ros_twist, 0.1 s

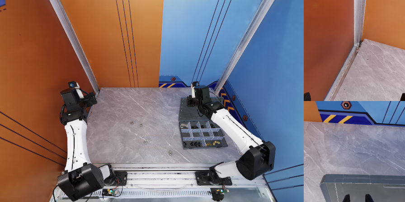R 416 -201 265, 82 2 -58, 5 -100 3, 19. L 359 455 338, 84 34 -43, 38 -93 -1, 95. Camera -123 56 875, 65 0 -76, 0 -100 0

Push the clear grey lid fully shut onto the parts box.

right_twist: {linear: {x: 0.102, y: -0.071, z: 0.044}, angular: {x: -0.03, y: 0.67, z: -0.01}}
right_gripper: {position: 0.020}
left_twist: {linear: {x: 0.000, y: 0.000, z: 0.000}, angular: {x: 0.00, y: 0.00, z: 0.00}}
left_gripper: {position: 0.095}
